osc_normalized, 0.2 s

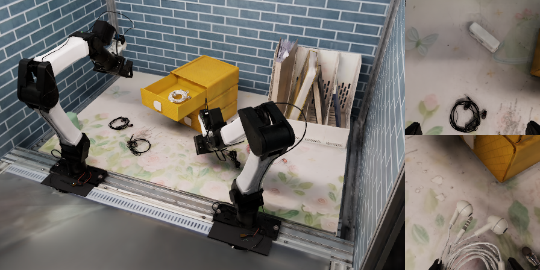R 236 -79 67, 58 49 -66, 64 -77 0, 55. L 326 303 237, 64 0 -77, -1 -100 -1, 89. Camera -777 -466 919, 75 29 -60, 36 -93 0

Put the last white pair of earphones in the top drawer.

[-0.002, 0.000, -0.001, 0.000, 0.000, 0.000, 0.70, 0.000, 0.000, 0.000, 0.000, 0.000, 0.000, -1.00]
